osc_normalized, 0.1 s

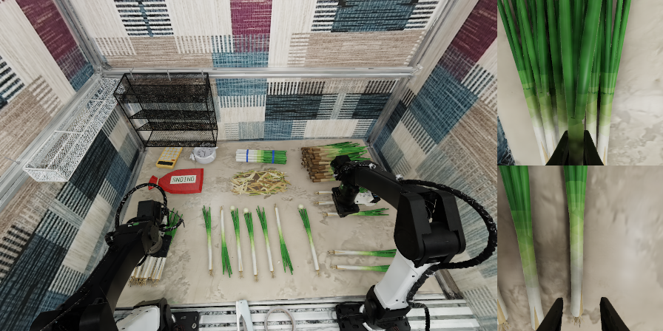R 329 -303 48, -2 -14 -99, -100 0 2, 36. L 215 363 56, 18 25 -95, -12 -95 -27, 13. Camera -45 51 798, 63 -1 -78, -4 -100 -1

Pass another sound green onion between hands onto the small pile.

[-0.003, -0.001, -0.028, 0.000, 0.000, 0.000, 0.23, 0.000, 0.003, -0.017, 0.000, 0.000, 0.000, 0.77]
